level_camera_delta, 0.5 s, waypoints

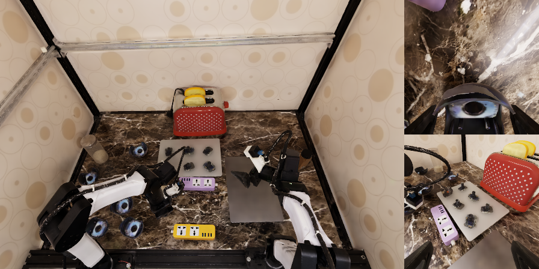R 123 718 410, -77 31 56, 59 1 81, 93. L -200 870 308, 0 100 -1, 53 0 -85, 88. Camera 903, -3 79 61, 100 3 0

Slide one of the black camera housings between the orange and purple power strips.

R500500500 L498512498500499500499
